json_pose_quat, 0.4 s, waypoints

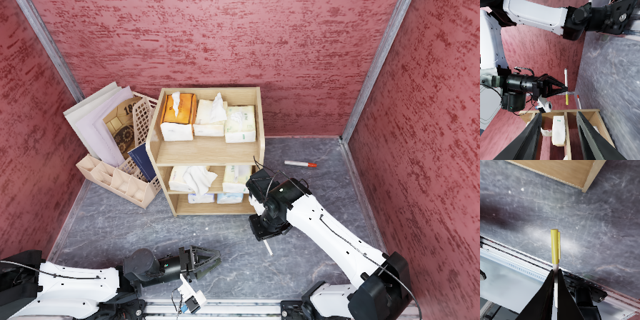R 181 -150 178, 5 17 -98, 37 -92 -14, 8. L 103 -18 195, 25 -97 -1, 0 1 -100, 51. Camera -139 -87 905, 64 1 -77, 1 -100 0
{"right": {"position": [0.181, -0.150, 0.178], "rotation": [0.079, -0.979, -0.183, -0.042], "gripper": 0.008}, "left": {"position": [0.103, -0.018, 0.195], "rotation": [0.088, -0.087, 0.705, -0.698], "gripper": 0.051}}

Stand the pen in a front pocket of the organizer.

{"right": {"position": [0.174, -0.099, 0.195], "rotation": [0.092, -0.983, -0.142, -0.065], "gripper": 0.004}, "left": {"position": [0.103, -0.018, 0.194], "rotation": [0.089, -0.088, 0.707, -0.696], "gripper": 0.050}}
